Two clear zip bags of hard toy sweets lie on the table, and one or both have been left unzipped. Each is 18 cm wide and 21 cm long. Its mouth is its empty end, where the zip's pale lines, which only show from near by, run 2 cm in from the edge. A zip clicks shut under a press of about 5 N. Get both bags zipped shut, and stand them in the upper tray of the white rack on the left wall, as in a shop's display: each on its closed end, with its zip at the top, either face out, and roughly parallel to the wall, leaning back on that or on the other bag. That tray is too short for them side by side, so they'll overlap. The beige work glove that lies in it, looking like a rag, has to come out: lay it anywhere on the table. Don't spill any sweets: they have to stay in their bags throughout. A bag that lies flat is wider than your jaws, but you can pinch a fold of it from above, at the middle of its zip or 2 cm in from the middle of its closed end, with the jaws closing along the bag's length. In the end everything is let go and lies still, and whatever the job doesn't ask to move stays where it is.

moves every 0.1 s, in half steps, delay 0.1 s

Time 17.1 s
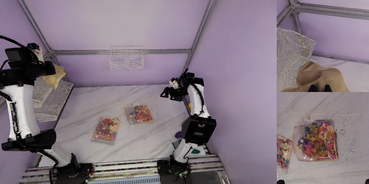C548 R551652378447579531585551516092 L382595383479545587597500523009

L520558548490508497492
L525572557485510497492
L520558548488508497492
L514558547489506499492
L510564545488504497492
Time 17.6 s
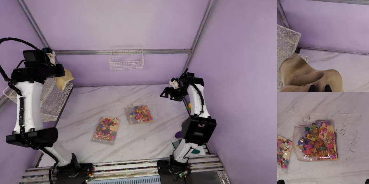C548 R551652378447579531585551516092 L387606390485553583598500518009

L513576548486506498492
L509562544490504497492
L503570546488502497492
L499568547489502499492
L497578554488502497492
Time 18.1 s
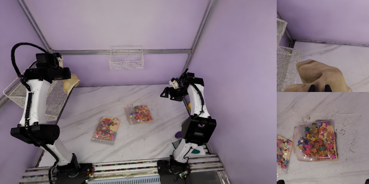C548 R551652378447579531585551516092 L388618396487561578599499516009

L498564542490502497492
L498570542489502499492
L498572542489502499492
L497580548489502499492
L498570540490502497492
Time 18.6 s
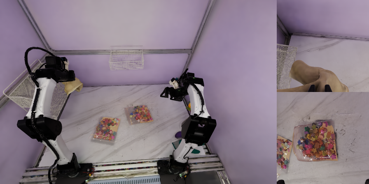C548 R551652378447579531585551516092 L388631403489568572599499516009

L500576538489502499492
L499578537489502499492
L499586541489502499492
L499574534489502499492
L499580531489502499492
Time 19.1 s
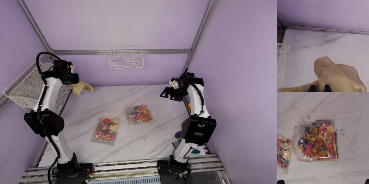C548 R551652378447579531585551516092 L387645409490575566599499516009

L501582530489502499492
L502592532489502499492
L501578527490502497492
L507584515490502497492
L512586506492504499492
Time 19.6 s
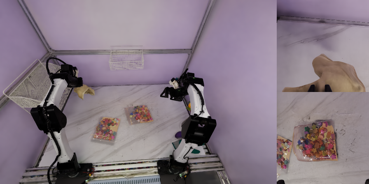C548 R551652378447579531585551516092 L388659412491579560599499515009

L517594499492504499492
L514562502
L513548494500504500492
L516548485500504500492
L521566468497504500492
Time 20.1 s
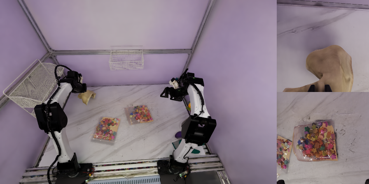C548 R551652378447579531585551516092 L390676410493584554599499514009

L519540475
L520524474503504500492
L519518472506504501492
L521528463503504500492
L525536455500506500492
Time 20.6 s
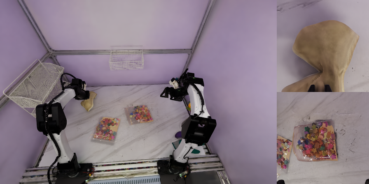C548 R551652378447579531585551516092 L395688402495587549599499511009

L525534457500506500492
L523524461500506500492
L515506478
L514500482504504502492
L511502479
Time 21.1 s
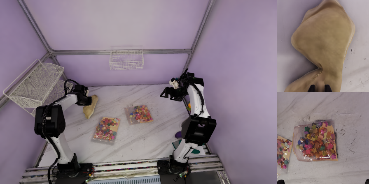C548 R551652378447579531585551516092 L399695395497589546600499508009

L512506473500504500492
L512508473
L510506477
L511506479
L511504479500504500492
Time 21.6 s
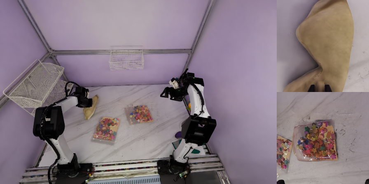C548 R551652378447579531585551516092 L400698392497589546600500507009

L511504479
L509502480
L506500482
L504498486
L503498488
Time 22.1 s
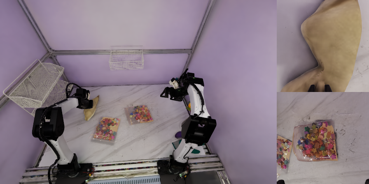C548 R551652378447579531585551516092 L401699390497589546600500506009

L503498488
L503498488
L503498488
L503498490
L501498494
